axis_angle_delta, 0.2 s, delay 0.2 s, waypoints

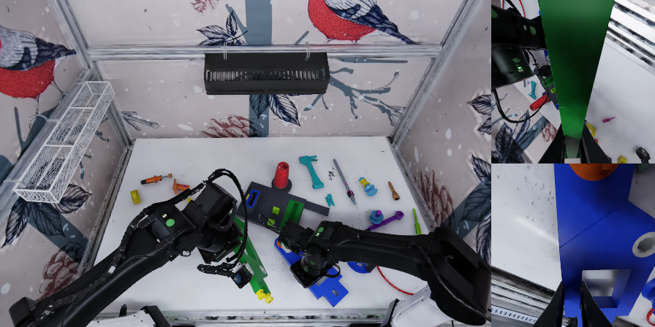R 150 -104 42, 0 1 -100, 57 -82 -1, 22. L 173 97 225, 25 -43 -87, -45 75 -49, 16. Camera -126 71 876, 65 0 -76, -1 -100 0

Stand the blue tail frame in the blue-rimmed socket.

right position: -0.2 -0.1 2.1; rotation: -0.27 0.96 0.03 0.6; gripper: 0.0
left position: 0.1 0.0 0.1; rotation: -0.45 0.57 0.69 0.3; gripper: 0.0
